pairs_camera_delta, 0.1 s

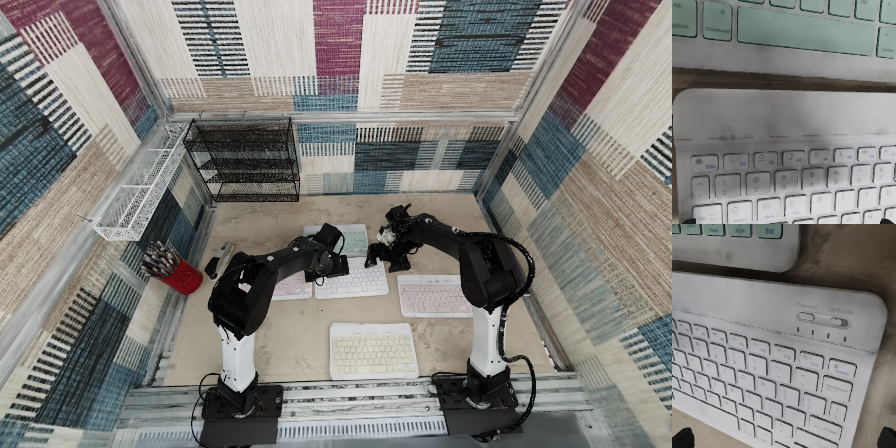R 147 145 957, -41 61 68, 91 21 36, 93. L -20 164 955, 20 39 90, 97 -21 -12, 93. Camera 884, 0 -63 -78

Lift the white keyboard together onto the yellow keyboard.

R: position x=+1 y=-1 z=+1 rotation rx=-0.3 ry=+0.1 rz=-0.2 | L: position x=+0 y=+1 z=+1 rotation rx=-0.2 ry=+0.2 rz=+0.3
